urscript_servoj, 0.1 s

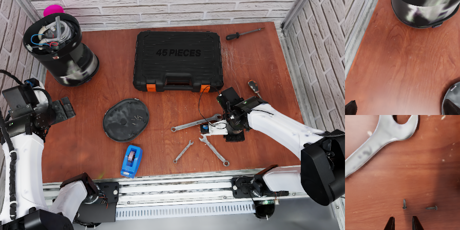R joints 26 84 44 -50 0 -65, 199 -211 41, -1 0 -100, 100 0 -1, 19. L joints 21 61 48 -42 1 0, 269 404 165, 53 18 -83, 34 -94 1, 94. Camera -21 19 856, 35 -2 -94, -4 -100 1
servoj([0.4473, 1.4633, 0.7745, -0.8734, -0.0019, -1.1316]) # right
rq_move(205) # right
servoj([0.3738, 1.0723, 0.8448, -0.7390, 0.0194, 0.0016]) # left
rq_move(0) # left

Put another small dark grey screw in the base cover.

servoj([0.4498, 1.4701, 0.7744, -0.8726, 0.0018, -1.1282]) # right
rq_move(203) # right
